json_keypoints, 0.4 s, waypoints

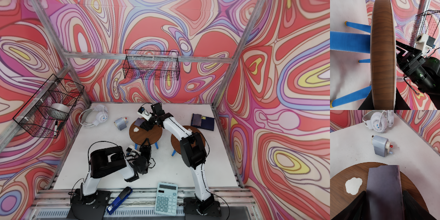R 435 80 149, 25 71 -66, 93 -36 -3, 67. L 313 38 125, 100 3 0, 0 0 100, 20. Camera -117 -80 915, 67 2 -74, 7 -100 4
{"right": {"points": [404.7, -5.1, 228.6, 394.1, 95.6, 150.7, 475.6, 64.2, 148.1]}, "left": {"points": [193.0, 34.2, 124.8, 312.9, 37.6, 145.0, 312.9, 37.7, 105.0]}}

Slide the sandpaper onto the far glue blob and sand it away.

{"right": {"points": [435.1, -22.8, 227.7, 439.7, 69.2, 141.8, 509.3, 37.6, 145.7]}, "left": {"points": [192.9, 34.2, 125.0, 312.9, 37.6, 135.0, 312.9, 37.6, 115.0]}}
